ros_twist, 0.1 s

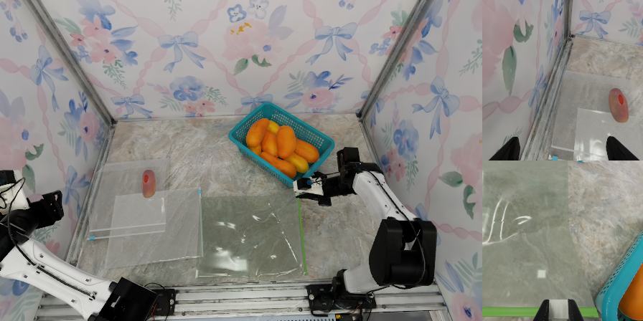R 292 -202 132, 15 72 -67, 98 0 22, 14. L 210 494 318, 82 20 -54, 25 -97 2, 73. Camera -85 -2 918, 55 -1 -84, -3 -100 -1

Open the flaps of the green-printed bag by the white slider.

right_twist: {linear: {x: 0.000, y: 0.000, z: 0.000}, angular: {x: 0.00, y: 0.00, z: 0.00}}
right_gripper: {position: 0.000}
left_twist: {linear: {x: 0.000, y: 0.000, z: 0.000}, angular: {x: 0.00, y: 0.00, z: 0.00}}
left_gripper: {position: 0.075}
